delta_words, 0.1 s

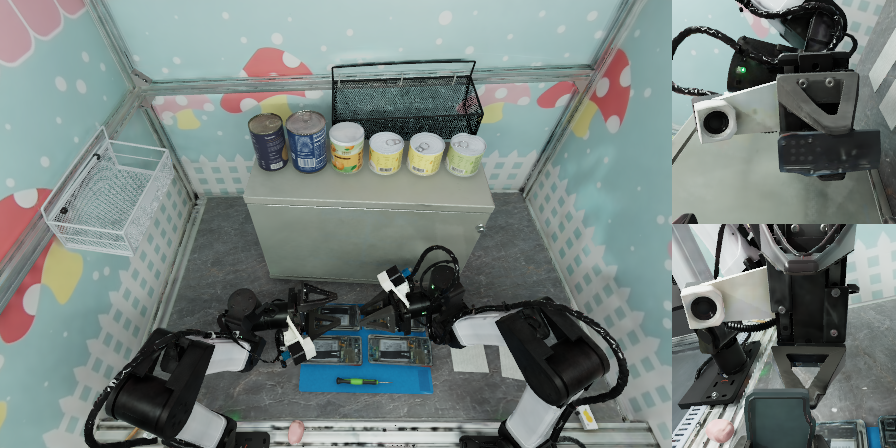R 43 732 326, -98 2 -21, -19 32 93, 26. L -26 712 334, 100 -5 8, 7 97 -24, 77. Camera 908, -2 78 62, 100 3 0

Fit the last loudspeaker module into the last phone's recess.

R left 3 up 17 away 1 tipaway 3 ccw 1 tipleft 2 close 4 L right 1 down 3 near 4 cw 1 open 1
